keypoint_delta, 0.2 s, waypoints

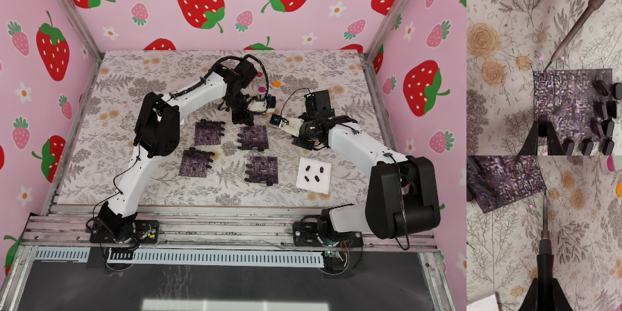R 198 752 477, -13 85 50, 34 -44 83, 15. L 46 792 547, 39 92 -3, 1 -4 -100, 9. Camera 832, -2 89 46, 100 2 0

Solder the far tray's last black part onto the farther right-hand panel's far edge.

R500500500505493513495507488 L519496496503501522501499504
